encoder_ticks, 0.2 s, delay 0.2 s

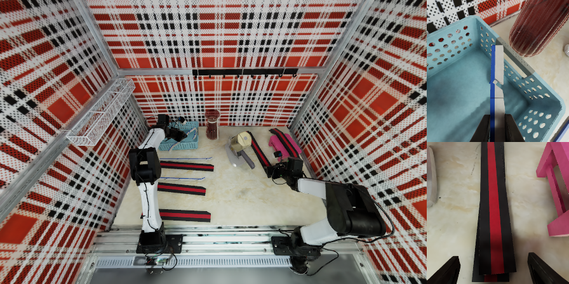R joints -4 92 33 16 -15 -14, 386 -287 45, 72 21 -66, 28 -96 0, 76. L joints 5 136 117 -38 33 29, 587 262 102, 50 -51 -70, -61 -78 13, 15. Camera -43 58 798, 64 1 -77, 1 -100 0
2005,3094,2423,2235,1876,1887,76,2100,3601,3382,1621,2429,2383,15

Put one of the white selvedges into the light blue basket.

2005,3094,2423,2235,1876,1887,76,2093,3663,3442,1606,2352,2422,0
